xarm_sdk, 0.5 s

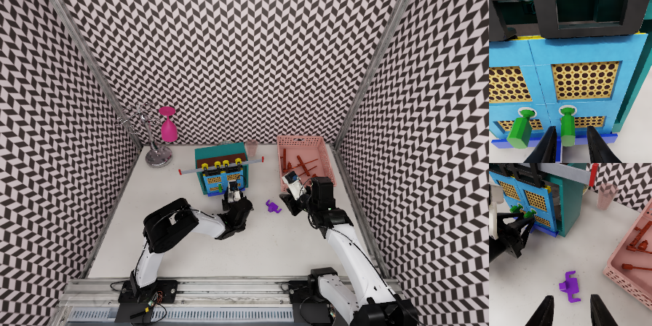R 295 -201 191, 66 50 -56, 62 -78 3, 36. L 380 13 94, 97 18 -17, 18 -98 -4, 28. Camera -119 -55 878, 64 1 -77, 0 -100 -1
right.set_servo_cartesian([294.8, -201.2, 190.9, 176.5, -56.1, 41.3])
right.set_gripper_position(323)
left.set_servo_cartesian([379.6, 12.6, 94.0, -167.7, -80.2, -1.9])
left.set_gripper_position(259)

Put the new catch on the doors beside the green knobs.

right.set_servo_cartesian([297.7, -193.7, 178.9, 162.9, -44.9, 65.6])
right.set_gripper_position(328)
left.set_servo_cartesian([319.7, 65.7, 120.3, -180.8, -72.1, 9.7])
left.set_gripper_position(264)
